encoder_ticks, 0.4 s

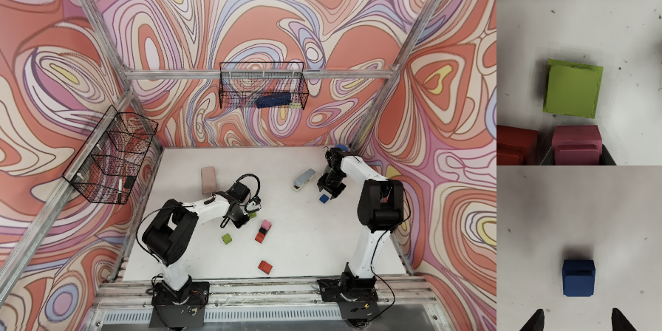R joints 0 115 89 -64 0 48, 380 -310 62, 0 0 -100, -75 -66 0, 54. L joints -35 101 57 -30 6 20, 279 81 16, 16 -24 -96, -84 -55 0, 31. Camera -116 59 876, 64 -1 -77, -2 -100 0
2043,3357,3066,1320,2053,2593,54,1645,3199,2698,1708,2117,2281,31

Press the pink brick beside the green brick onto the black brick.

2043,3357,3066,1320,2053,2593,56,1576,3107,2794,1543,2075,2148,0
